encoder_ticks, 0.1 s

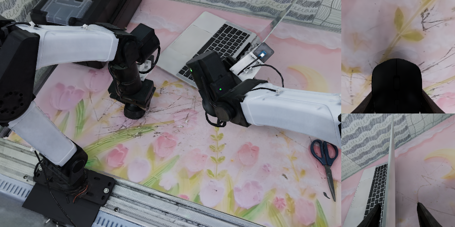R joints 56 107 68 -7 58 66, 360 -17 142, 90 -16 -40, -32 -87 -38, 54. L joints -18 86 50 -50 -1 -15, 242 233 41, 5 -2 -100, -3 -100 1, 57. Camera -135 -19 699, 49 20 -85, 33 -94 -3
2684,3262,2817,1964,2710,2795,54,1844,3027,2612,1483,2035,1880,57

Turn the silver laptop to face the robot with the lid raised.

2686,3263,2818,1991,2698,2779,55,1935,3035,2644,1464,2042,1973,44
